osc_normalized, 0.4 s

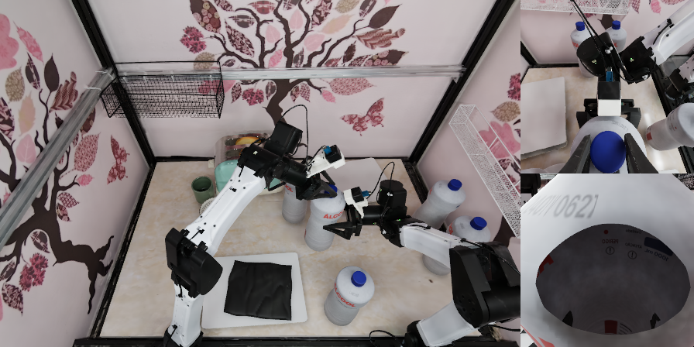R 315 -91 220, 7 99 -9, 100 -7 -2, 77. L 317 -84 343, -5 -86 -50, -100 3 3, 31. Camera -128 87 918, 66 1 -75, -1 -100 -2

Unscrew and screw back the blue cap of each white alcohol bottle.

[0.010, -0.003, -0.011, -0.008, 0.000, -0.018, 0.23, 0.022, 0.014, -0.003, 0.014, 0.017, 0.019, -0.14]
